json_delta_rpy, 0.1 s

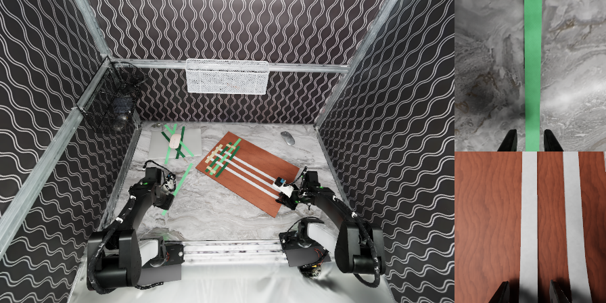R 189 -253 26, 36 44 -83, 76 -65 -2, 34. L 216 282 44, 23 -9 -97, -44 -90 -2, 24. Camera -142 83 885, 59 -11 -80, -12 -99 4

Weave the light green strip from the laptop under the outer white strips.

{"left": {"grip": 0.25}}
